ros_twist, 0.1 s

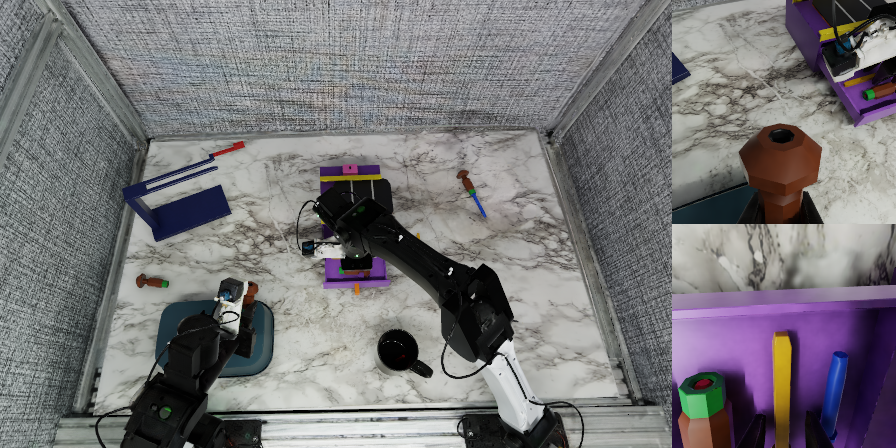R 374 0 44, 14 -3 -99, 99 0 14, 22. L 233 218 156, 77 -28 -57, -34 -94 0, 21. Camera 32 49 914, 44 -1 -90, -2 -100 0

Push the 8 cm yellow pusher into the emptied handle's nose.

right_twist: {linear: {x: 0.000, y: 0.000, z: 0.000}, angular: {x: 0.00, y: 0.00, z: 0.00}}
right_gripper: {position: 0.019}
left_twist: {linear: {x: 0.000, y: 0.000, z: 0.000}, angular: {x: 0.00, y: 0.00, z: 0.00}}
left_gripper: {position: 0.000}
